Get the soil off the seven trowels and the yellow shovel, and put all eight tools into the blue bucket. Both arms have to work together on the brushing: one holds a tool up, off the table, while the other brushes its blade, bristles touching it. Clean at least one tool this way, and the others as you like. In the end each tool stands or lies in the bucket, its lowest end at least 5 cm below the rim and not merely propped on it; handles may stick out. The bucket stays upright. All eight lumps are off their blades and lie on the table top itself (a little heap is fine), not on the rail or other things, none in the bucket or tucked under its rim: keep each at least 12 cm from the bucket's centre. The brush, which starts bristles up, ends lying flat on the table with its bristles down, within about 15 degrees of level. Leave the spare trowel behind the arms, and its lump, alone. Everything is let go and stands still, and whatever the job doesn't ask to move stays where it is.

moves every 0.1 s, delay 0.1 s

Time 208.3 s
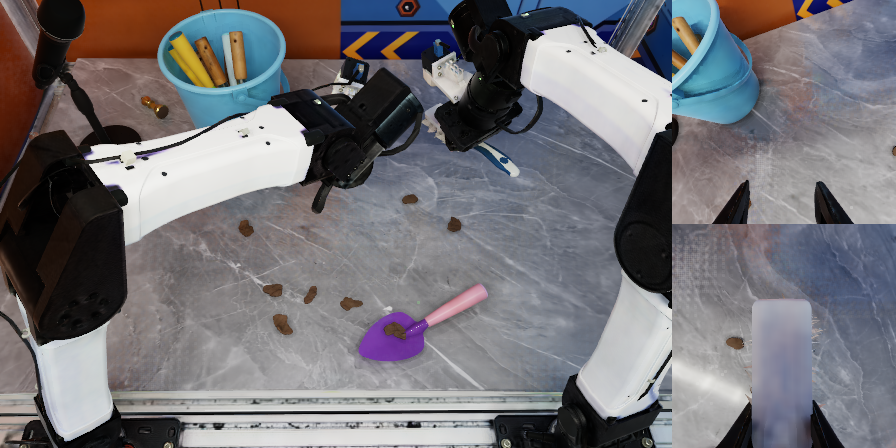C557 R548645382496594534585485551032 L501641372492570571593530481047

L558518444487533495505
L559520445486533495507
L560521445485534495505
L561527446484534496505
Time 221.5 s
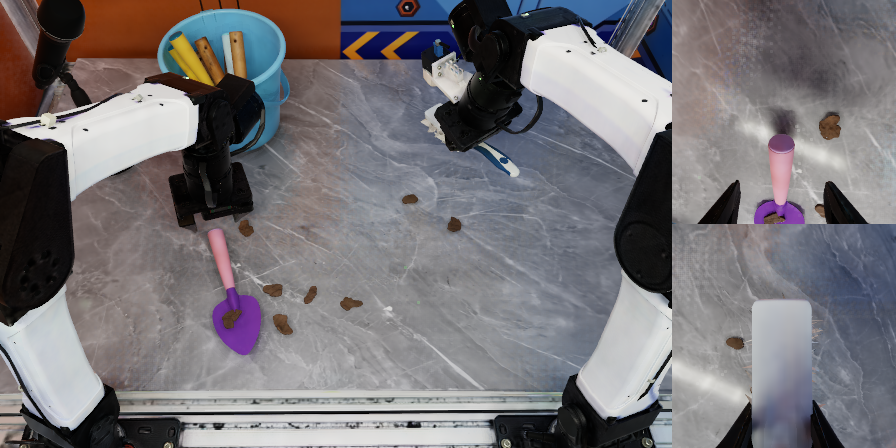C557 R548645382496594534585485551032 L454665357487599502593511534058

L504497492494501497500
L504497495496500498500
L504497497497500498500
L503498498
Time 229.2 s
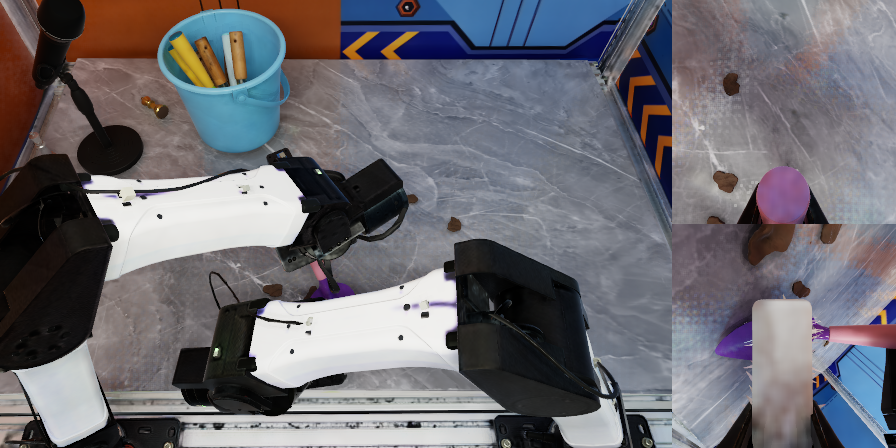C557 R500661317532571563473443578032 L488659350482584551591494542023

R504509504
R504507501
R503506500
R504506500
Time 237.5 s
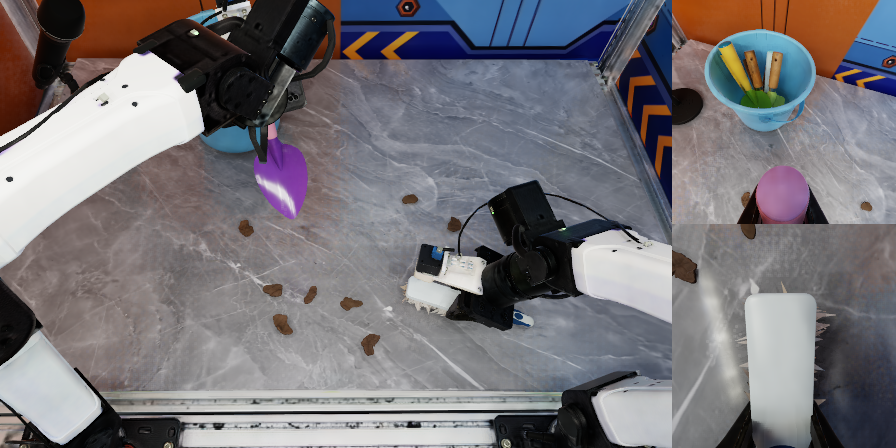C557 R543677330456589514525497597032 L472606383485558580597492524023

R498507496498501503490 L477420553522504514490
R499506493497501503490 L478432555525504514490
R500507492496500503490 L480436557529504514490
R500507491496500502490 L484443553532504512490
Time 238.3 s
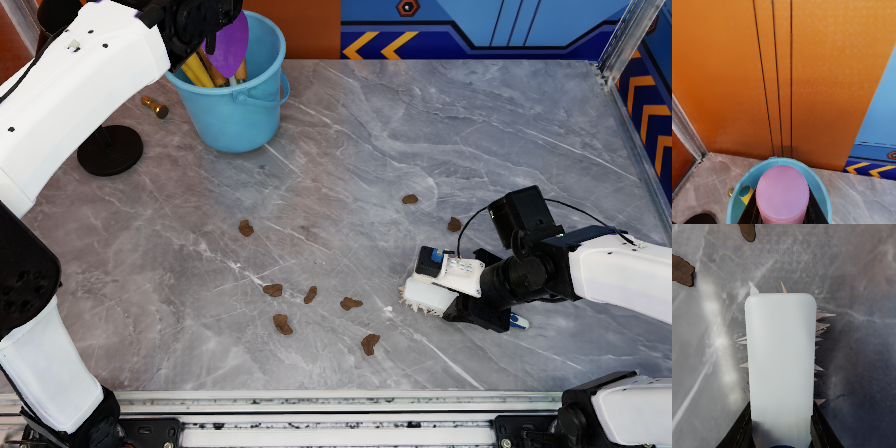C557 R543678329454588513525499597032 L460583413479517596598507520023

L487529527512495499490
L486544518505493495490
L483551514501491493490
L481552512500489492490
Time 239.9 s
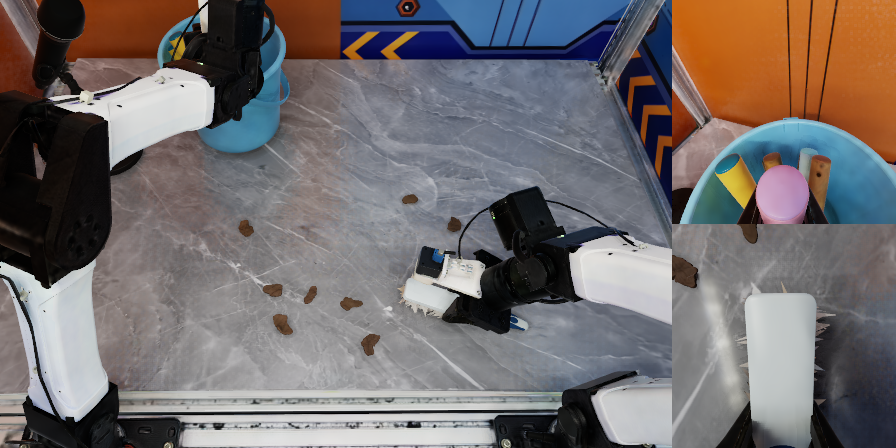C557 R543678329453587513525499597032 L452624423464528589593506536023

L496495501504499498490
L498497501
L500497501
L501497500
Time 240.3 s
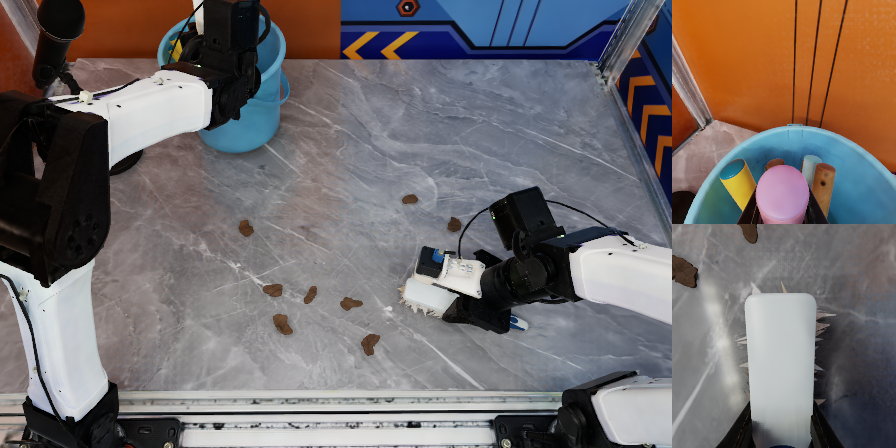C557 R543678329453587513525499597032 L450624424463526589593504538023

L501498500
hold
hold
R500500500500500500523 L501499500500500500516
R500500500500500500523 L501499500500500500516
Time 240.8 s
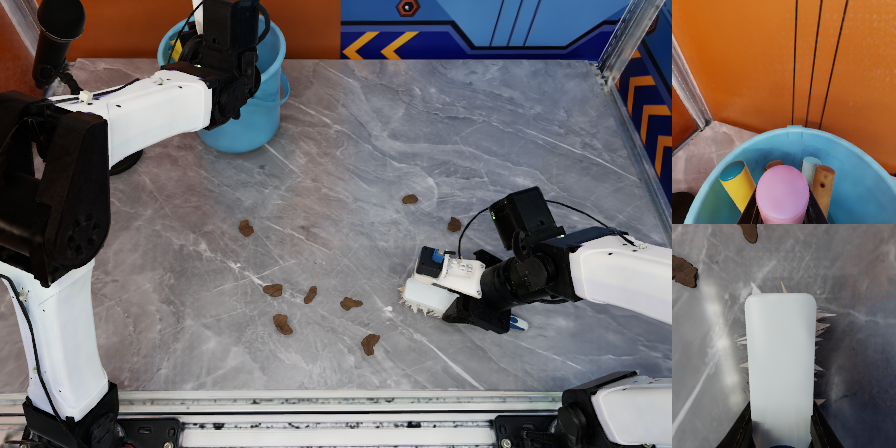C557 R543678329453587513525499597033 L450624424463525589593503538024

R500500500500500499520 L501499500500500500514
hold
hold
hold
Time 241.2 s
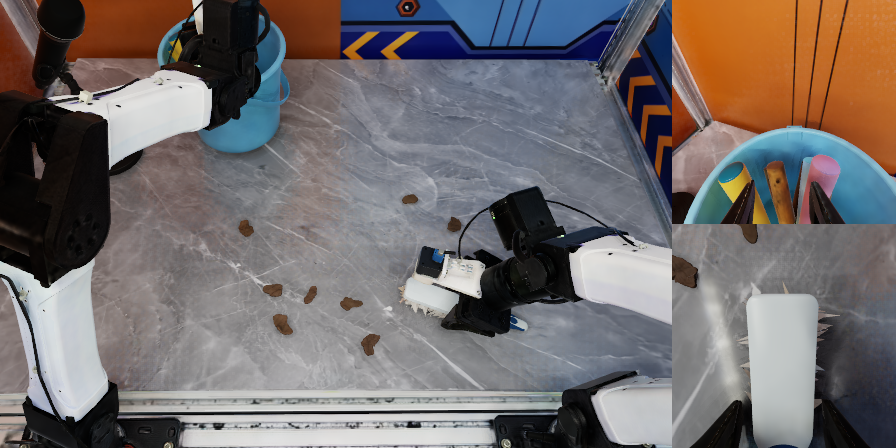C557 R543678329453587513526499597053 L450623424463525589593503538038

hold
hold
R502495500 L503494495
R504490500 L504488491
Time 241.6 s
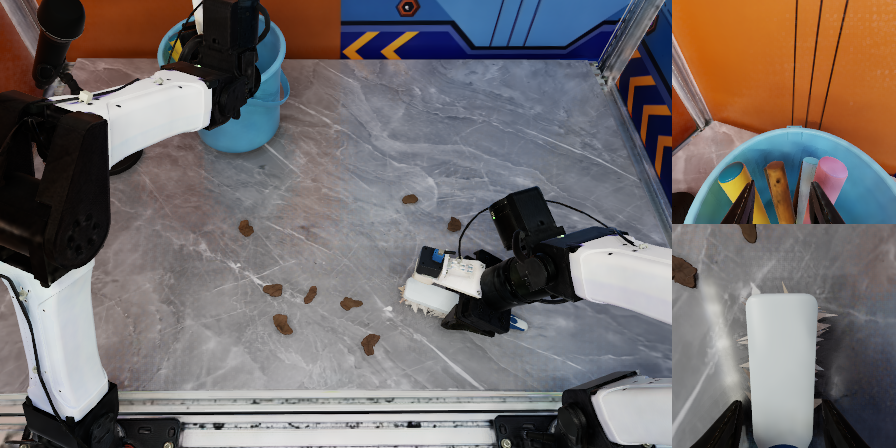C557 R543678329454588513526499597053 L450623424463525589593503538038

R507471500 L509473477499501501500
R510454501 L513456464499502501500
R510444502501500499500 L517453451494510501500
R508446497500500497500 L516462444488517502500
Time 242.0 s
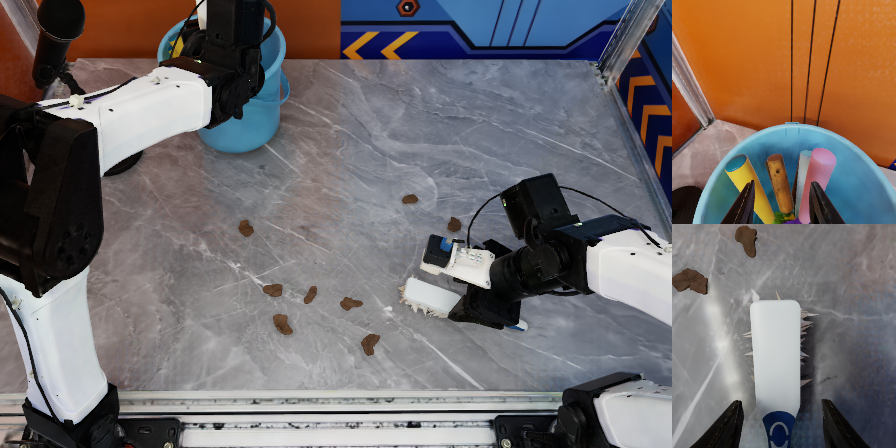C557 R545666331454587518528495596053 L455615417466526590594504535038

R507457481496500498506 L512487443480525504508
R508465471495502499506 L514510445473530506508
R507472468494502500500 L517526445468534507513
R505474471494501501500 L519530443466537506510
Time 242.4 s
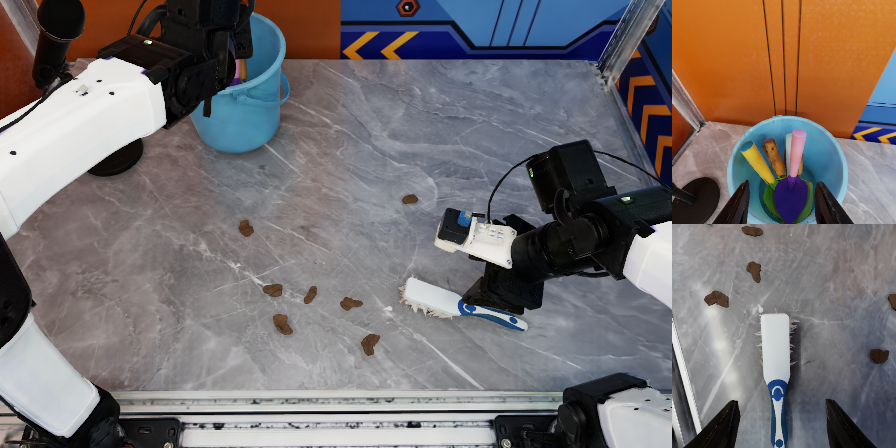C557 R547653326454587519529495595059 L459605401487539591599507511050

R503483482494500501500 L519529439465537503510
R501491489495500501500 L520524435466537500506
R499496494497500501500 L519515442472532498500
R498496497 L517508450478527496500
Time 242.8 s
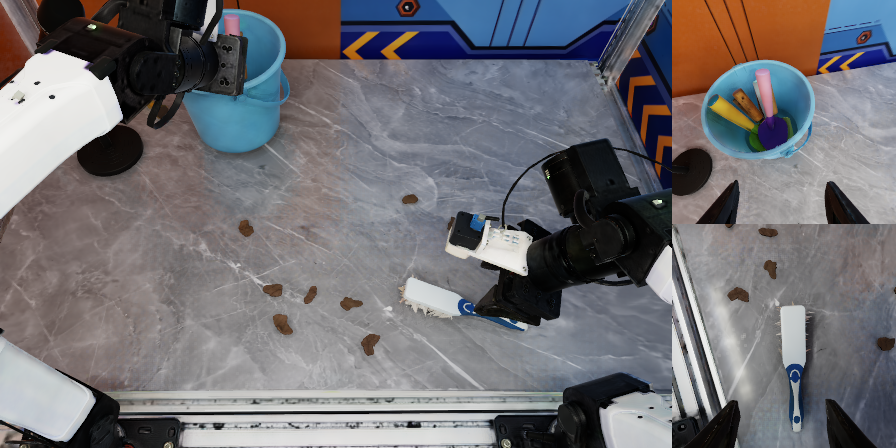C557 R548650322455588516530498595059 L463612385513566574597506477060

R497495499 L512505464486519497500
R497495500 L507502477492512498500
R497495501 L504498485496508499500
R497495501 L502495490498505499500
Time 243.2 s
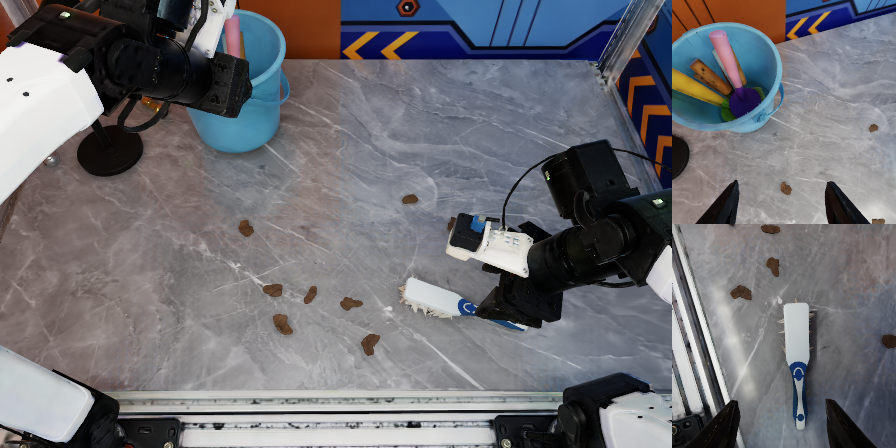C557 R548649322455588515530499595059 L466615378523574563594501465060

R498497501 L501493493500504499500
R498498500 L500492495501503499500
L500492496501503499500
L500493497
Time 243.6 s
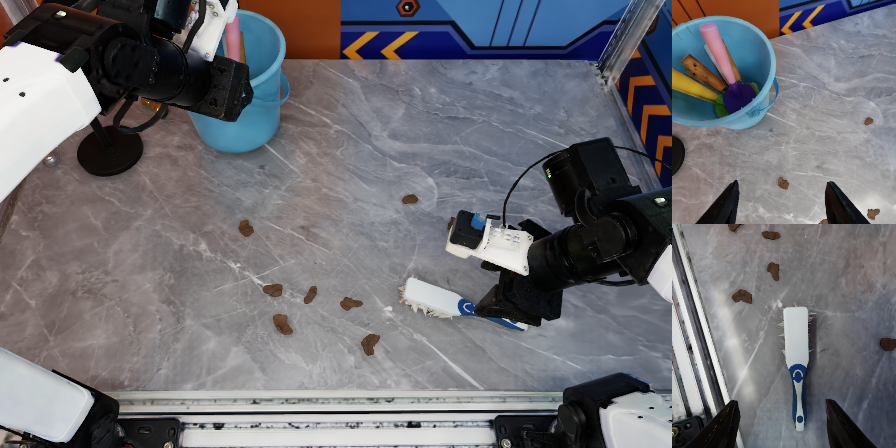C557 R547648322454587515530499595059 L466614377525574562593500463060

L500497499
hold
L500502500
hold
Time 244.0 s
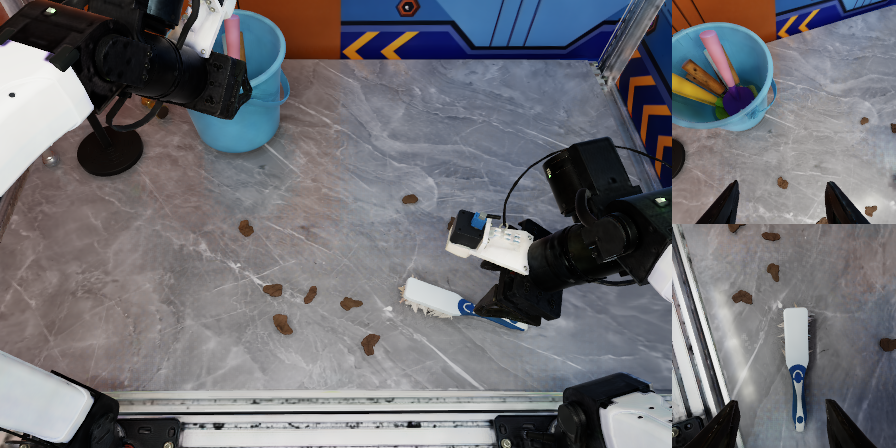C557 R547648322454587515530499595059 L466613376527574562592499461060

hold
hold
hold
hold
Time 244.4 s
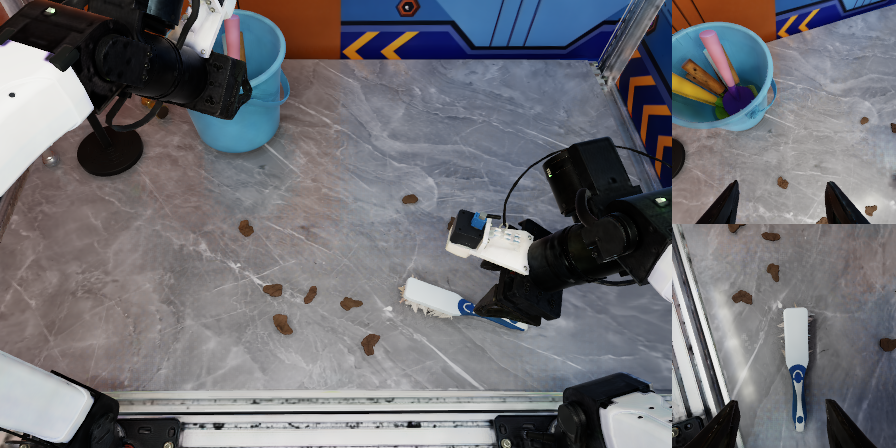C557 R547648322454587515530499595059 L466613376527574562592499461060

hold
hold
hold
hold
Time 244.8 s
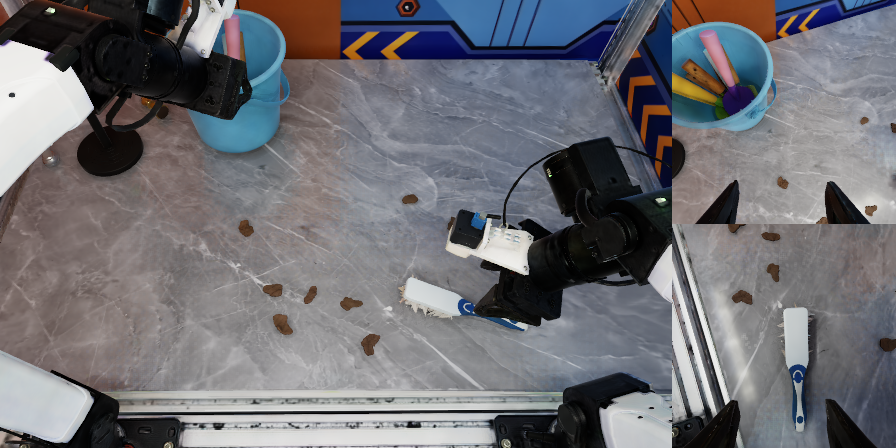C557 R547648322454587515530499595059 L466613376527574562592499461060

hold
hold
hold
hold
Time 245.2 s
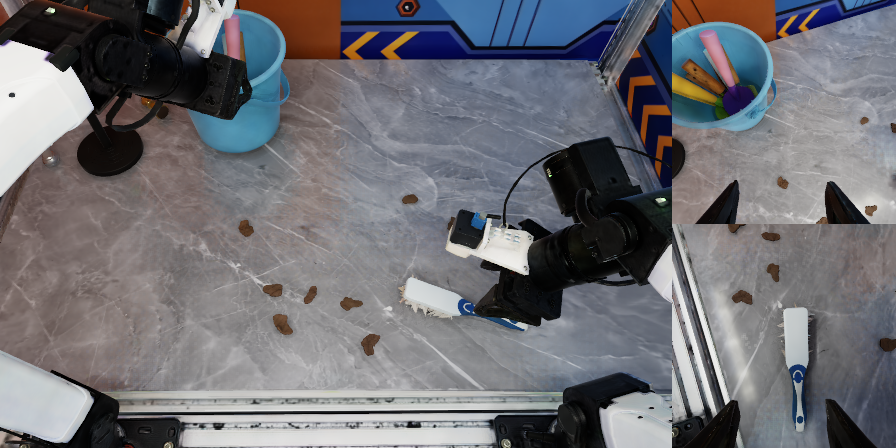C557 R547648322454587515530499595059 L466613376527574562592499461060

done
